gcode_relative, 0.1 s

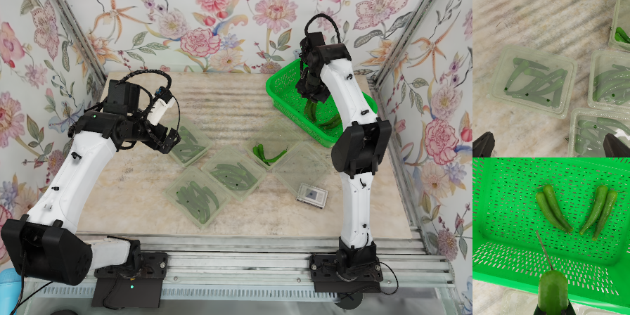R 501 -235 175, 32 -16 -94, -58 -81 -5, 11. L 318 211 230, 51 -33 -80, -55 -84 -1, 90. Camera -148 13 885, 51 0 -86, 1 -100 1

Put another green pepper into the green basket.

T1 G91 G1 X9.0 Y-10.6 Z-3.0 A-0.3 B-0.7 C0.1 S10.6
T2 G91 G1 X0.0 Y0.0 Z0.0 A0.0 B0.0 C0.0 S89.9
